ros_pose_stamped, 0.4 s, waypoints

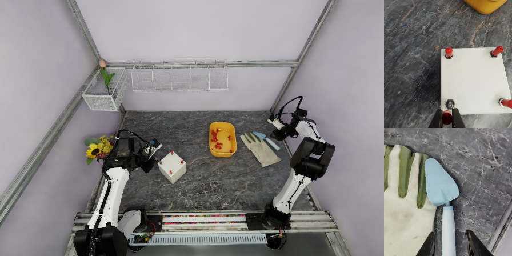R 451 -453 91, 43 19 -88, 53 -85 8, 35. L 254 234 168, 47 -50 -73, -73 -68 0, 9. Camera -124 60 877, 63 -1 -78, -2 -100 0
right_pose: {position: {x: 0.4513, y: -0.4534, z: 0.0909}, orientation: {x: -0.930, y: -0.276, z: -0.241, w: 0.028}}
right_gripper: {position: 0.0350}
left_pose: {position: {x: 0.2544, y: 0.2339, z: 0.1679}, orientation: {x: 0.852, y: -0.371, z: 0.338, w: 0.148}}
left_gripper: {position: 0.0086}

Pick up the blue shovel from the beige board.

right_pose: {position: {x: 0.4491, y: -0.4544, z: 0.0858}, orientation: {x: -0.933, y: -0.271, z: -0.233, w: 0.035}}
right_gripper: {position: 0.0359}
left_pose: {position: {x: 0.2545, y: 0.2339, z: 0.1680}, orientation: {x: 0.852, y: -0.371, z: 0.338, w: 0.147}}
left_gripper: {position: 0.0037}
